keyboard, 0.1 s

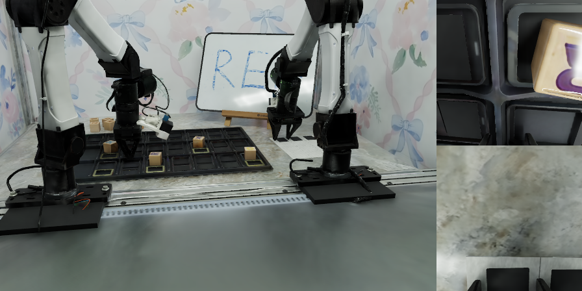R 201 357 1135, -5 97 24, 97 -1 24, 43. L -238 343 943, -4 100 8, 15 8 -99, 27. Camera 373, 0 32 95, 100 0 0

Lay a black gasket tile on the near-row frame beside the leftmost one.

R> x19
